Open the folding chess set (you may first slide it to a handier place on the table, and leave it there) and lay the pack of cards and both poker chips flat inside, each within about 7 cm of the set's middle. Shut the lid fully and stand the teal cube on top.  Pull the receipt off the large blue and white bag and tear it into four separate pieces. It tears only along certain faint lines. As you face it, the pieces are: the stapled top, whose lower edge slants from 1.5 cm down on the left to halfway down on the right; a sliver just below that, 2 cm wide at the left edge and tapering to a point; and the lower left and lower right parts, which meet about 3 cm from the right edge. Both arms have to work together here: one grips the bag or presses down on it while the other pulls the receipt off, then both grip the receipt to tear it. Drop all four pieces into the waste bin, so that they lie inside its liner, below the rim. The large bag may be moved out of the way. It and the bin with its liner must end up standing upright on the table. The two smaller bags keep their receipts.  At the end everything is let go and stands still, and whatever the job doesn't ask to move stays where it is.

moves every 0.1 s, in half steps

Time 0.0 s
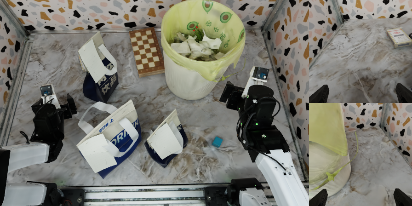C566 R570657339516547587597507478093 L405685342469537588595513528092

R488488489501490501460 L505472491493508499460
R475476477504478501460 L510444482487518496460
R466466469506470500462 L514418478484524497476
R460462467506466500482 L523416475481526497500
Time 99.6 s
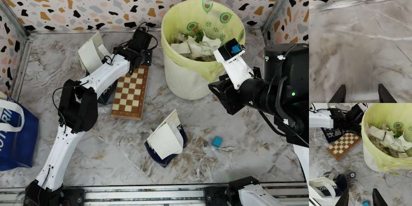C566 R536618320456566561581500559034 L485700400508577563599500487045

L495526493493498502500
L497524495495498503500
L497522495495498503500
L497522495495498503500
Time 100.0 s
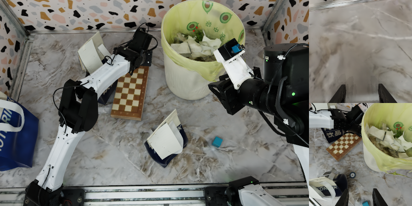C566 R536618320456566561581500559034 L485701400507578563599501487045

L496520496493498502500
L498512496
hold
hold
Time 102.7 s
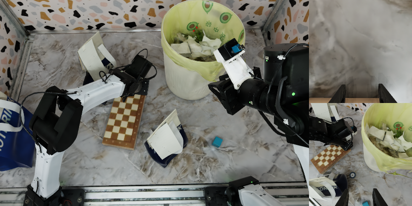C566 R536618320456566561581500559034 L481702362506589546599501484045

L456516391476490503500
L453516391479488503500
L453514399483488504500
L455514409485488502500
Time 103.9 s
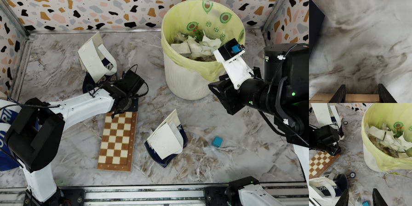C566 R536618320456566561581500559034 L471700343500593537600502495045

L495432493
L494452489
L490476481
L492484482
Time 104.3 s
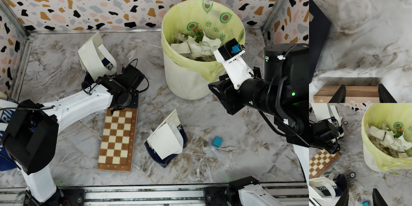C566 R536618320456566561581500559034 L471695343500593536600502495045

L495482488
L495482490
L497482492
L497488495
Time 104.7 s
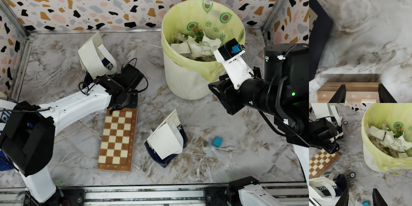C566 R536618320456566561581500559034 L471693343501593536600501495045

L497496495
L497506495
L497510495
L497508497
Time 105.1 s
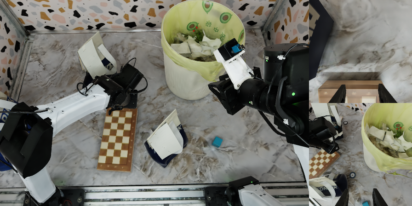C566 R536618320456566561581500559034 L471693342501593536600501495045

L499504499
hold
hold
R472512504492502500540 L499490475498502493460
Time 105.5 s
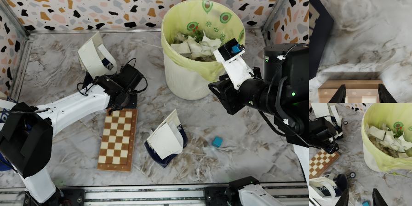C566 R536618320456566560581500559044 L471693341501594535600501495035

R445522510482504500540 L496478451498504487460
R423530517473508500521 L495464431499506480475
R447522520479512500500 L507460453502504480500
R455524524480518498500 L510460456502504477500
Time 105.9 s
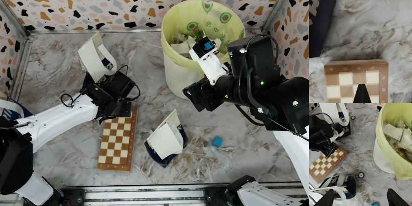C566 R524622321455573551579506560074 L468689332508594534600495492000

R450520520480520498500 L507468450499502475500
R433516524479518500500 L498472431494504473500
R449518521482518500500 L503472449497502476500
R453528522481520497500 L505472456496502475500
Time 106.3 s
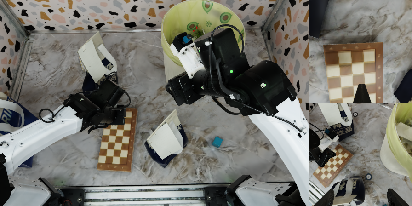C566 R514625324457578546582512556074 L466684322518593532598484491000

R450532520480520495500 L500480452493502472500
R433532524479518497500 L491482441490502469500
R450530520481516497500 L495482458493502475500
R453538517481518497500 L494484471493500472500
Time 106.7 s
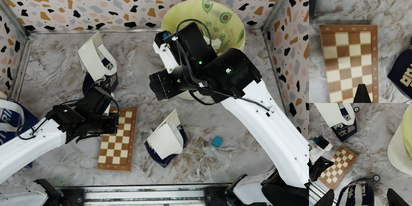C566 R503630327461583540585516550074 L464682313530591528596472490000

R453540514481518497500 L490494472490500472500
R437546516479518497500 L481500464487502470500
R453542514483516495500 L492492476491502474500
R457552510481518494500 L496492483493506472500
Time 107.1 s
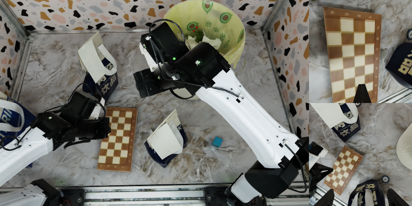C566 R494636330463586534588520544074 L460682308540589523592460495000

R458554505478518494500 L494498486491506471500
R447560506477520496500 L485504484490506469500
R458552505481516494500 L494498489493508475500
R464562495480518493500 L497496495496510472500
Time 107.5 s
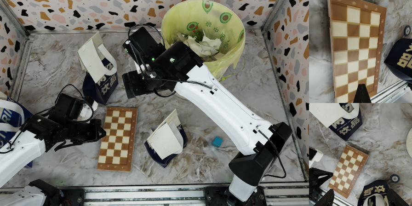C566 R486644330467590528591522536074 L455684306549585518587450500000

R464564489478518494500 L491500498494510471500
R455574487477520496500 L481508497492506466500
R464562492480518495500 L491504498496508472500
R467566486481518497500 L494504497497510470500
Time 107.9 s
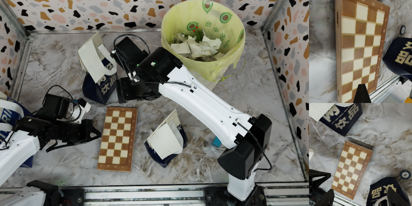C566 R481654328471593521594523527074 L451685305559579514580440504000

R468570479481520497500 L492506500495510469500
R464580471479522497500 L480512504492506466500
R472576475478518494500 L489508501496508472500
R480584471477518493500 L493506496497510470500
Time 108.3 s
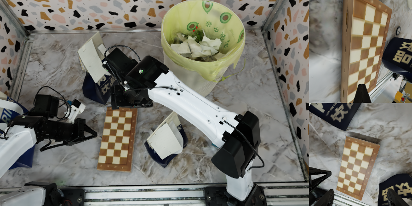C566 R476662325473595515595525517074 L447688306568572512572431508000

R487586464478520494500 L490508493497508468500
R487590454477520493500 L481512494494506465500
R486574461481518494500 L488510492495506469500
R488560468484516497500 L502498491500508476500
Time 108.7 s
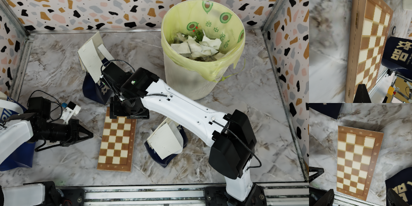C566 R474672319475597508597524508074 L443691306576564510564424510000

R494558473487516496500 L511490494503508484500
R503560470486514495500 L512490495502506489500
R501552472488512495500 L510492495501504490500
R500540476490510496500 L508494497498502490500
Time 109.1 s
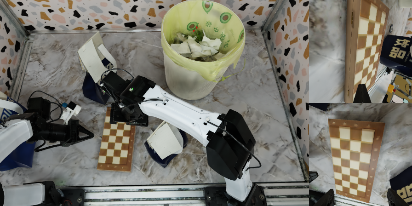C566 R474679315476597504597524500074 L443690306578562510562422507000

R500532479491508498500 L507494495498502490500
R502530480493506496500 L507496495498502493500
R505530480493506496500 L503498497
R505528480494506495500
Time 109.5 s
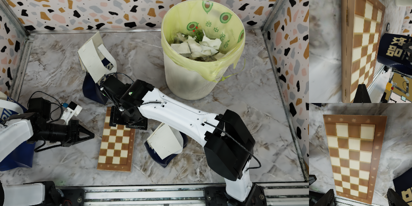C566 R474682313476597502597524497074 L444689306580560509559420507000

R505528480494506495500
R506522484494504495500
R506518487494504495500
R508514488497502495500
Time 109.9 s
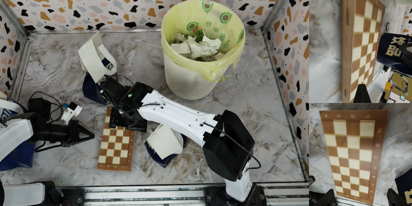C566 R473683312475597501597525495074 L444689305580559508559420507000

R509516490497502495500
R509516490497502495500
R509514490498502493500
R508510491497500495500
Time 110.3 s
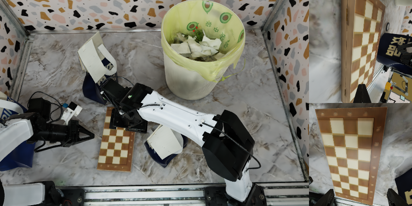C566 R474684311476597501597524494074 L444689305580559509559420507000

R505506494
R507506495
R508506497
R507506498
